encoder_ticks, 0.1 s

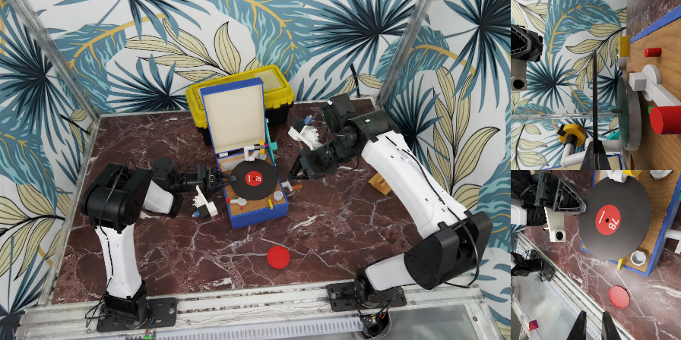R joints 18 80 82 -73 -36 4, 248 -123 253, 6 64 -77, 35 -73 -58, 16. L joints -17 120 43 80 75 89, 322 39 136, -3 -100 3, 4 -3 -100, 3. Camera -139 -7 882, 55 -3 -84, -8 -100 -1
2248,2964,2983,1222,1641,2096,16,1858,3409,2542,2962,2903,3063,3

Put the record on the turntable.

2338,3014,3050,1178,1803,1945,16,1865,3428,2547,2959,2915,3057,0
